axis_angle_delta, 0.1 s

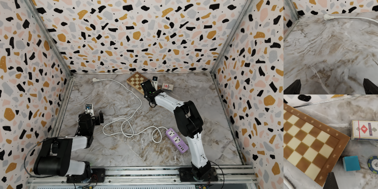R 507 -83 74, 69 -13 -71, -21 -98 -3, 0. L 352 309 76, 90 11 -43, 9 -99 -7, 95. Camera -122 -4 964, 57 0 -82, -1 -100 -1

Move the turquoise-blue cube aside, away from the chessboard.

right position: 0.1 -0.2 0.0; rotation: -0.18 -0.37 0.91 0.2; gripper: 0.0
